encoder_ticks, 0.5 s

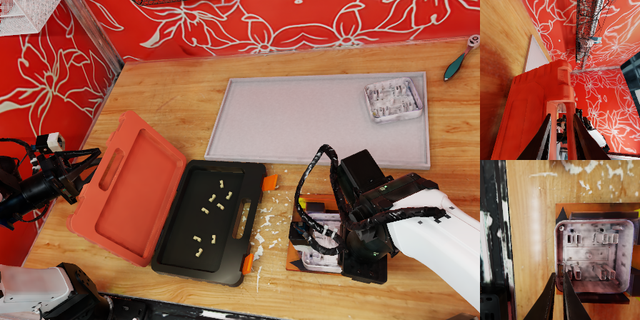R joints 32 68 33 -46 -17 -57, 142 -161 50, -1 34 -94, 100 -1 -2, 13. L joints 44 70 36 -44 82 -3, 250 309 195, 70 -70 -13, -1 -19 98, 32. Camera -92 -191 705, 53 32 -79, 19 -95 -26
2411,2820,2424,1529,1858,1395,13,2548,2841,2457,1545,2981,2008,32

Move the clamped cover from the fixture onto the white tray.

2486,2817,2435,1543,1876,1473,28,2548,2841,2457,1545,2981,2008,32
